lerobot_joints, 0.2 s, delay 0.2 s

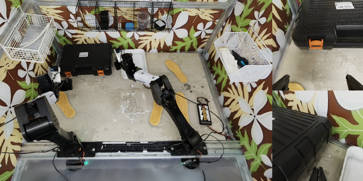R joints 35 156 125 14 1 0, 601 116 78, 79 54 -30, 57 -82 0, 0. L joints 25 88 41 11 19 13, 391 431 102, 83 3 -56, 4 -100 1, 90. Camera -147 8 871, 52 -3 -85, -2 -100 2
{"right_j1.pos": 34.7, "right_j2.pos": 155.8, "right_j3.pos": 125.0, "right_j4.pos": 14.2, "right_j5.pos": 0.7, "right_j6.pos": -0.4, "right_grip.pos": 0, "left_j1.pos": 25.3, "left_j2.pos": 87.9, "left_j3.pos": 40.7, "left_j4.pos": 11.0, "left_j5.pos": 19.0, "left_j6.pos": 12.8, "left_grip.pos": 100}

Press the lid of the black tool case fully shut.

{"right_j1.pos": 35.5, "right_j2.pos": 156.9, "right_j3.pos": 126.9, "right_j4.pos": 12.9, "right_j5.pos": -2.3, "right_j6.pos": -1.4, "right_grip.pos": 0, "left_j1.pos": 25.3, "left_j2.pos": 87.9, "left_j3.pos": 40.7, "left_j4.pos": 11.0, "left_j5.pos": 19.0, "left_j6.pos": 12.8, "left_grip.pos": 100}
